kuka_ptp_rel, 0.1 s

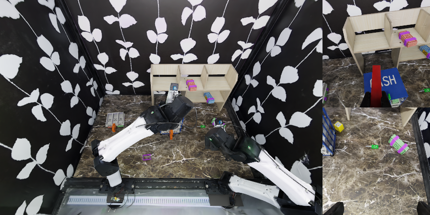R joints 50 52 65 -77 37 37, 188 -237 246, 67 -13 -73, -1 -99 17, 93. L joints -65 98 120 -60 -54 -27, 302 10 408, 92 -5 -38, -9 -99 -8, 12. Camera -134 55 883, 64 0 -77, 1 -100 1

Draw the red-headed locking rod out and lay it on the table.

L: PTP_REL {A1 1.74, A2 -2.42, A3 -2.98, A4 -0.50, A5 3.13, A6 1.22}
L: GRIP(0.0)
